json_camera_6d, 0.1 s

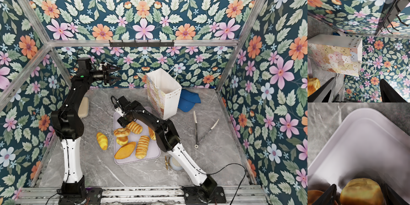R -185 127 1020, -31 41 86, 65 -57 51, 73. L -207 -169 898, 92 -16 36, 16 -67 -72, 70. Camera 893, 0 -63 -77
{"right": {"position": [-0.185, 0.127, 1.020], "rotation": [-0.697, -0.712, 0.092, 0.647, -0.568, 0.509], "gripper": 0.073}, "left": {"position": [-0.207, -0.169, 0.898], "rotation": [-0.357, -0.723, 0.591, 0.164, -0.671, -0.723], "gripper": 0.070}}

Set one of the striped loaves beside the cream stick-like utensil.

{"right": {"position": [-0.185, 0.127, 1.020], "rotation": [-0.697, -0.712, 0.092, 0.647, -0.568, 0.509], "gripper": 0.061}, "left": {"position": [-0.209, -0.170, 0.898], "rotation": [-0.363, -0.722, 0.589, 0.164, -0.672, -0.723], "gripper": 0.070}}
